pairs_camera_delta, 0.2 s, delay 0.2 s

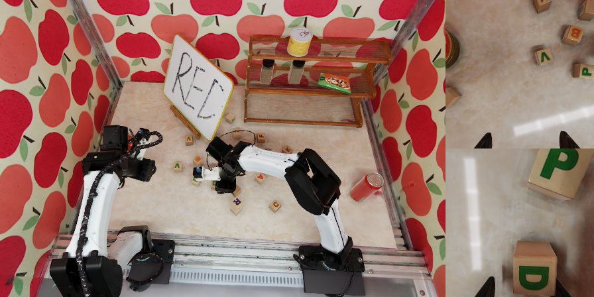R -9 137 997, -27 52 81, 3 -84 55, 48. L -251 61 870, 13 11 98, 95 25 -16, 55. Camera 955, -1 -51 -86

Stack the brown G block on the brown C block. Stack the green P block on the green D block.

R: position x=+39 y=-43 z=-37 rotation rx=+2.1 ry=+0.1 rz=-2.5 grip=-1 | L: position x=+21 y=-9 z=-2 rotation rx=-1.0 ry=-2.3 rz=-3.2 grip=+1
